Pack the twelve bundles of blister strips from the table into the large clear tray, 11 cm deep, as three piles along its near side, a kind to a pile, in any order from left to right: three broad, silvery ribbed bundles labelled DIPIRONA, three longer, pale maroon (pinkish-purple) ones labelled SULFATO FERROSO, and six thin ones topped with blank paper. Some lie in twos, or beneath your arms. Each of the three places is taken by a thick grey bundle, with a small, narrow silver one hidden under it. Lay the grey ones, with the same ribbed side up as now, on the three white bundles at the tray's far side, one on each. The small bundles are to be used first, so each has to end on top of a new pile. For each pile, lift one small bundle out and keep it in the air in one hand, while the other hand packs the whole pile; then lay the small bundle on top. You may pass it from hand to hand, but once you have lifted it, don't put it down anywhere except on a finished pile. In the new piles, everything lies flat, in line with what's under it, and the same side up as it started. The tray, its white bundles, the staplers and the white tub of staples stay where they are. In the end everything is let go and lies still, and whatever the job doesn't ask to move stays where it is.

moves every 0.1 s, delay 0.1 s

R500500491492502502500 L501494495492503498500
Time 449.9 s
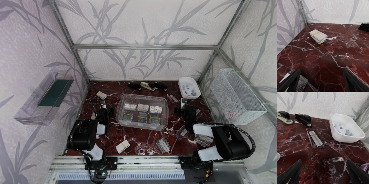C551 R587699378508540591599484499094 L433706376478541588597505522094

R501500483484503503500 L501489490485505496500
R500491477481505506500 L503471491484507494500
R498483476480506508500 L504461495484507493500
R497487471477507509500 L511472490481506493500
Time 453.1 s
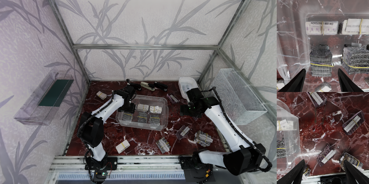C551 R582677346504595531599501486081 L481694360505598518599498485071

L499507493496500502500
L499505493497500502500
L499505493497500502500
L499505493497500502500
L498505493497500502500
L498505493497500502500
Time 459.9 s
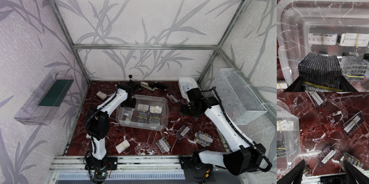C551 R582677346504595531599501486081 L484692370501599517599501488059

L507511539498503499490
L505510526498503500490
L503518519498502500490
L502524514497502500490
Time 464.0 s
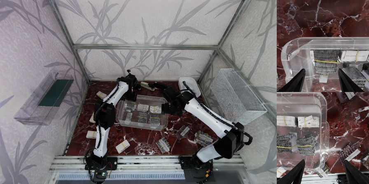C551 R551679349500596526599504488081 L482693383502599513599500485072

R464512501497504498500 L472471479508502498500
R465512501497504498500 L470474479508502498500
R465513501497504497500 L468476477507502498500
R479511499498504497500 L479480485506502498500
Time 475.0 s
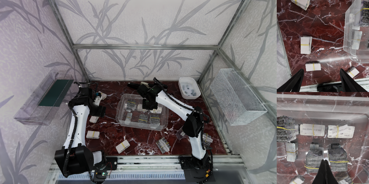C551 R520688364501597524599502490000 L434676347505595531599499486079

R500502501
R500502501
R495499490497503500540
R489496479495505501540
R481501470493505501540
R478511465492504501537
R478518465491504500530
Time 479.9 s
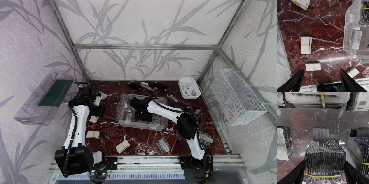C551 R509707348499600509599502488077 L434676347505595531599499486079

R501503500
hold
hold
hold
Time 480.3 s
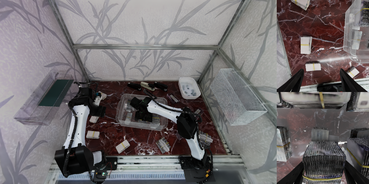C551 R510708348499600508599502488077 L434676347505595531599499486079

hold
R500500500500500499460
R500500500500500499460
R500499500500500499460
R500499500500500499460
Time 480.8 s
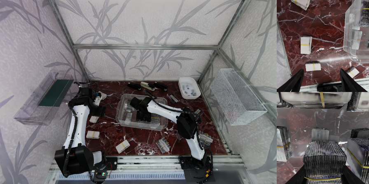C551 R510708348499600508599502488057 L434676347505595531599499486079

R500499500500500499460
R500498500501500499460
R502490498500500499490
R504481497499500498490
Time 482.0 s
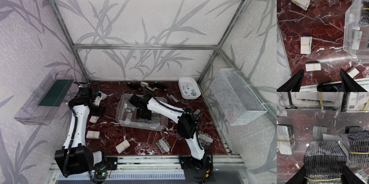C551 R510701348501600506599499488057 L434676347505595531599499486079

R499491502
R499491503
R499492502
R499493502
R500494501
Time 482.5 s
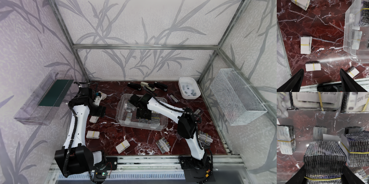C551 R510700349501600507599500488057 L434676347505595531599499486079

R500494501
R500494500
R499496500
R499498500
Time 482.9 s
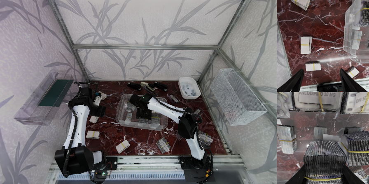C551 R510699349500600508599501488057 L434676347505595531599499486079

hold
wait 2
R504491506
R508481512500498499490
R513478522501498500490
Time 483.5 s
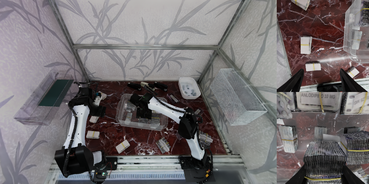C551 R510697349499600509599502488057 L434676347505595531599499486079

R521484531501498499490
R526494533500498497490
R530502532499497496490
R530508531498497496490
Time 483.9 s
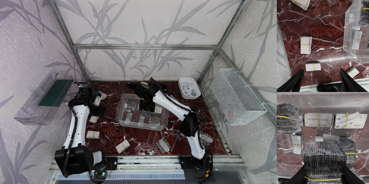C551 R515687359496599514599506487057 L434676347505595531599499486079

R532515530497497496490
R525515524497497497490
R523520524496498497490
R523525524496498498490
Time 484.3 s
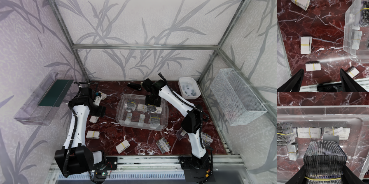C551 R526686369497599515599505486057 L434676347505595531599499486079

R524528526495499498490
R521535523495500499490
R513541517495499499490
R505543511496498500490
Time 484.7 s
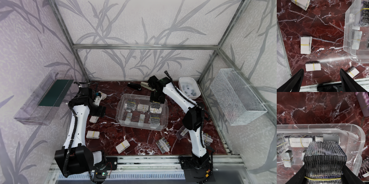C551 R535688376499599515599503484057 L434676347505595531599499486079

R500539508496498500490
R497535505496498500490
R496532503496498500490
R498533501495499500490
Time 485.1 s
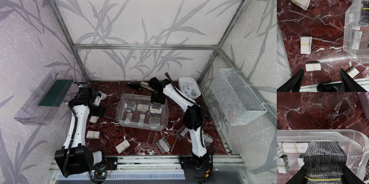C551 R536694378500599514599503485057 L434676347505595531599499486079

R499533499494499499490
R499532499495499500490
R499532498494499500490
R500532497494499499490
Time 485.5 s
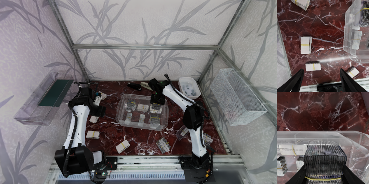C551 R536697378500599513599502485057 L434676347505595531599499486079

R499527499495499500490
R499525499495499500490
R499524499495499500490
R499523499495499500490
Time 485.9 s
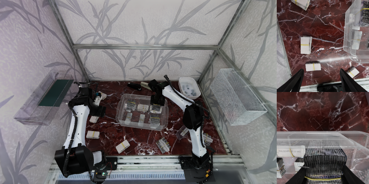C551 R536699378500599513599502485057 L434676347505595531599499486079

R500523498495500500490
R500523498495500500490
R500520498495500499490
R499513499497499500490
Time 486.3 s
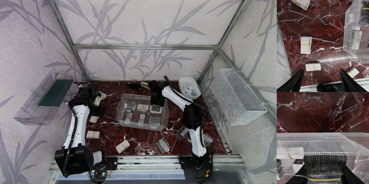C551 R537702377500599511599501485057 L434676347505595531599499486079

R499504499
hold
hold
R499500500500500501518
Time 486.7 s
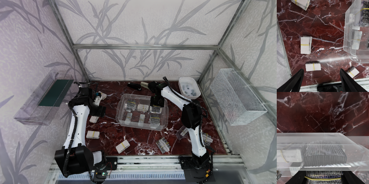C551 R537704377501600509599500485057 L434676347505595531599499486079

R499500500500500501518
R499500500500500501516
hold
R501497499
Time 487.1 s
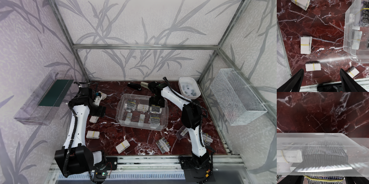C551 R536705377499600509599502486074 L434676347505595531599499486079

R502498499
R504485496499501498500
R506472493497501497500
R503459496499501498500
R500455500502502499500
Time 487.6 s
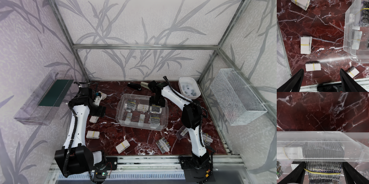C551 R536701377499600508599502486074 L434676347505595531599499486079

R492468496505503498500
R485482492508504497500
R474493487511505496500
R464493484514505497500
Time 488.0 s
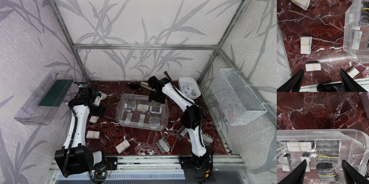C551 R533692377500599513599503484074 L434676347505595531599499486079

R464488488516506498500
R464483494517507500489
R464481497516508500489
R464481497515507500494
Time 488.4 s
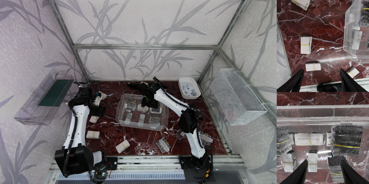C551 R520694370503598522599500484066 L434676347505595531599499486079

R461487498515507501495
R461501493513506499495
R461511492512506499500
R473508498510506500500
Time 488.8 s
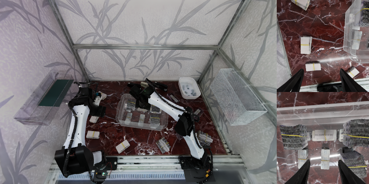C551 R508690367502594533598504482059 L434676347505595531599499486079

R473508501511506502500
R469509502512506503500
R465514501512506503500
R462519502511505503500
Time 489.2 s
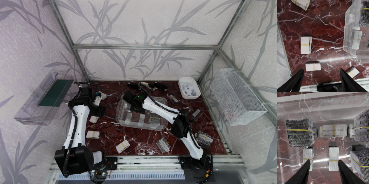C551 R499694364502592539598506479059 L434676347505595531599499486079

R464517504509505503500
R470512509509506503500
R476507510508506503500
R486504508506505501500
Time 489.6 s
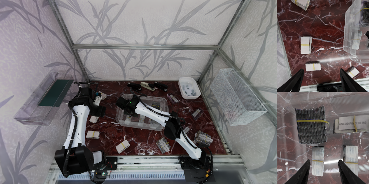C551 R488701364500590543597510478059 L434676347505595531599499486079

R492505506505504500500
R495506504504503499500
R496508502504502498500
R495509502504502498500
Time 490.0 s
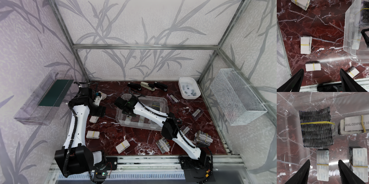C551 R485703365500590544596512476059 L434676347505595531599499486079

R493509503504502499500
R492507503505501499500
R492506504505501500500
R493503503505501500500
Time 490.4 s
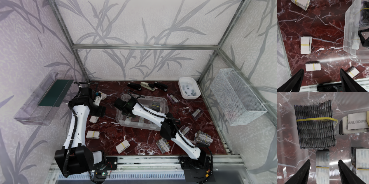C551 R485706365501590544596511476059 L434676347505595531599499486079

R494501504505501500500
R496502503505502499500
R496502503504502499500
R496501503504501500500
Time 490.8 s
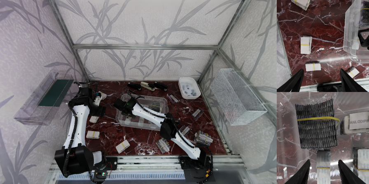C551 R484707365500590544596512476059 L434676347505595531599499486079

R497500502504501500500
R498499501504501499500
R499499501503501499500
hold
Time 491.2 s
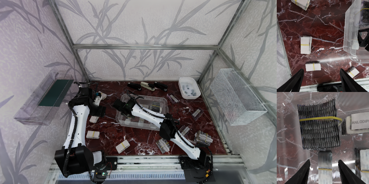C551 R483707366501588547596512476059 L434676347505595531599499486079

hold
hold
hold
hold
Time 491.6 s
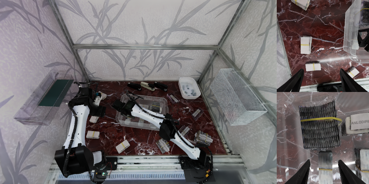C551 R483707366502588548596512475059 L434676347505595531599499486079

hold
hold
hold
R499509500500500501500
R497516500500501502500
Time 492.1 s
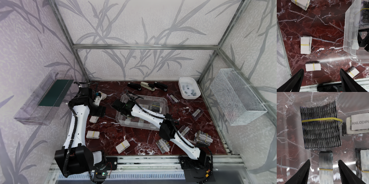C551 R483707366501587548596512475059 L434676347505595531599499486079

R496519501
R496513501
R496510501
R499513499
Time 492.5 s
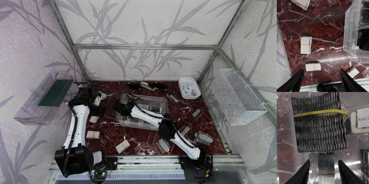C551 R482712366502588548596512474059 L434676347505595531599499486079

R499508499500500501500
R498503500
R499503500
R501505499
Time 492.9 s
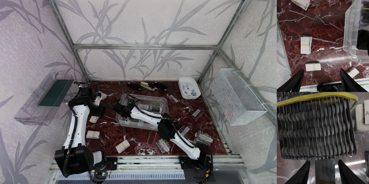C551 R483716366502588548596512474059 L434676347505595531599499486079

hold
R499496500
R498494500
R498495500
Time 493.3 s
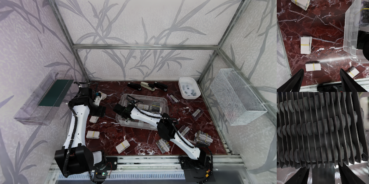C551 R483718366503588548596511474059 L434676347505595531599499486079

R499495499
R500495499
R500495499
R500495499
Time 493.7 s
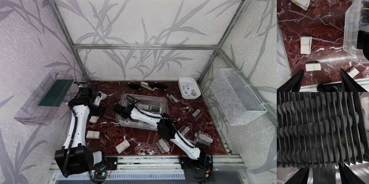C551 R483718366502588548596512474059 L434676347505595531599499486079

R499495499
R499495499
R500495499
R500495499
R499496499
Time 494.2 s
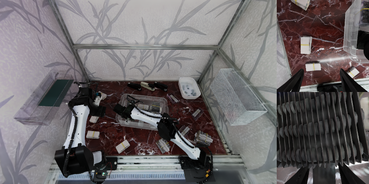C551 R483718366502588548596512474059 L434676347505595531599499486079

R499495499
R499496499
R499496500
R499497500
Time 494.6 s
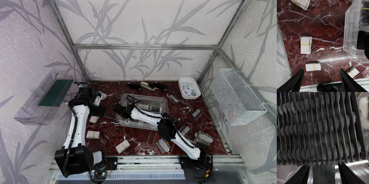C551 R483718366502588548596512474059 L434676347505595531599499486079

hold
hold
hold
hold
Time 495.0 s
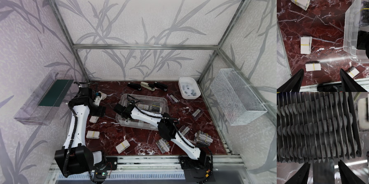C551 R483718366502588548596512474059 L434676347505595531599499486079

R499499501500500500465
R499499501500500500465
R499500500500500500482
R500503500500500499491
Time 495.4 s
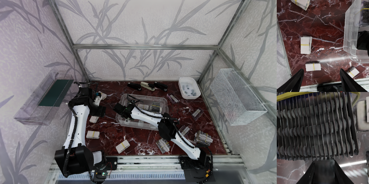C551 R483716366501588548596513474034 L434676347505595531599499486079

R501504500500500499491
R501503500500500499491
R502491499499500498490 L493503510503501501500
R503479499 L485505519506501501500
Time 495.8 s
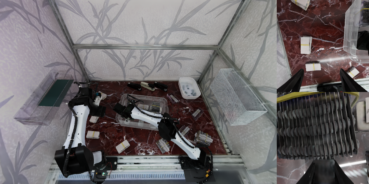C551 R483716366501588548596513474034 L434676348505595531599500486079

R506476499499497498490 L479515526507501501495
R512485498499495497490 L478525528507502501495
R516493496498494495490 L481531526506503501500
R525485496499492496490 L482533525506503500500
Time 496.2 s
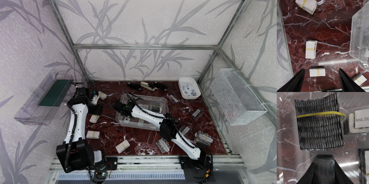C551 R484710365501588548596512476034 L428681353503594534599501488075

R531477499500490498490 L480532526507503500500
R536475500500490498490 L480530524507503500500
R534474503501491499490 L480528522506503500500
R533479503501492499490 L480526520506503500500
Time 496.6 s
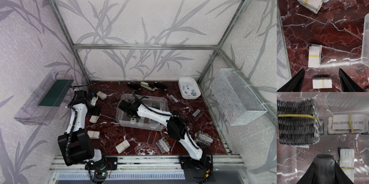C551 R495705363503589545598505483034 L421691359503593536599502488075

R537486499500492497490 L480526519506503500500
R529491499500493498490 L485521514505503499500
R529488499500496499490 L491521509503503499500
R530485499500498499490 L495521505502502498500
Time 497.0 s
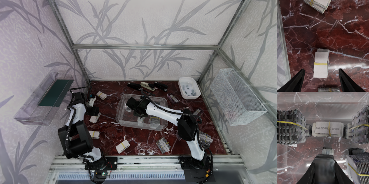C551 R507700362503589544599502488033 L415699363503592539599502488075

R537484498 L497525501500502498500
R530487499 L498521499
R532488497500499499490 L500514500
R533489495 L501506501
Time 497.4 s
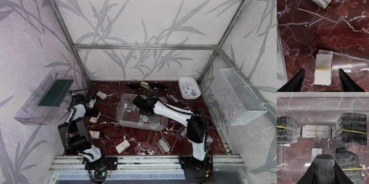C551 R517694361504589545599502488033 L413705363504593538599501487075

R540490492499499498490 L502504501
R530491495 L502505500
R530491495 L502505499
R533493492499498498490 L502505499
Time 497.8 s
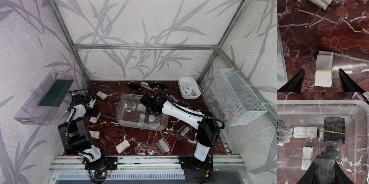C551 R527689359504589545599502487033 L413705364504592539599502487075

R541494490498497497490 L502504499
R531494493499498498490 L501502500
R531493493499497498490
R533495491498497498490
